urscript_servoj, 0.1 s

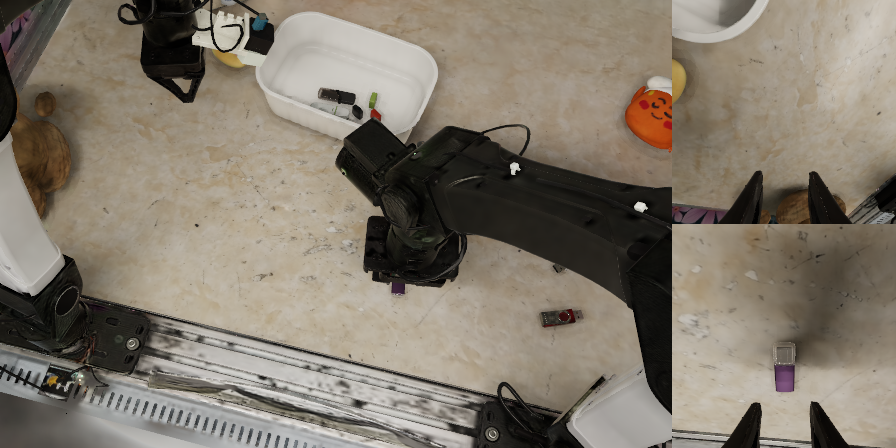R joints 55 94 58 -52 -2 47, 156 -81 46, -4 1 -100, 13 -99 -2, 34. L joints -12 105 86 -74 1 60, 318 239 119, -8 1 -100, -95 -32 7, 33. Camera -90 -55 733, 39 9 -92, 24 -97 0
servoj([0.9520, 1.6481, 1.0061, -0.9115, -0.0360, 0.8220]) # right
rq_move(161) # right
servoj([-0.2039, 1.8281, 1.4987, -1.3002, 0.0213, 1.0414]) # left
rq_move(163) # left

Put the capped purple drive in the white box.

servoj([0.9568, 1.6559, 1.0105, -0.8928, -0.0029, 0.8440]) # right
servoj([-0.2076, 1.7911, 1.4488, -1.2246, 0.0175, 1.0390]) # left
rq_move(161) # left
